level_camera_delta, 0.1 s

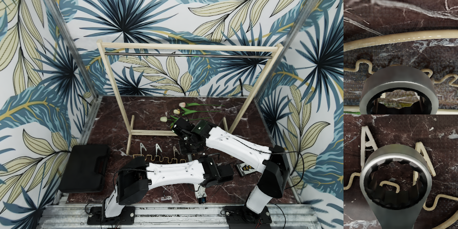R 97 726 362, -3 97 25, 98 -2 18, 20. L 115 762 271, -11 88 46, -98 -2 -19, 19. Camera 881, 2 79 62, 100 -2 0

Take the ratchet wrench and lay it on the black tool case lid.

R504495496499501499520 L500497502502499499481
